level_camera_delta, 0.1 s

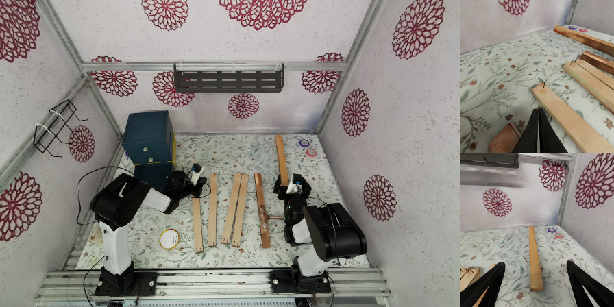R 254 729 464, 16 7 98, 99 -1 -16, 93. L -122 832 522, 58 45 68, 77 -3 -63, 0. Camera 872, 0 77 64, 100 0 0

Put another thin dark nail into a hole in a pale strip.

R500500500500500500501 L506483506507502498499
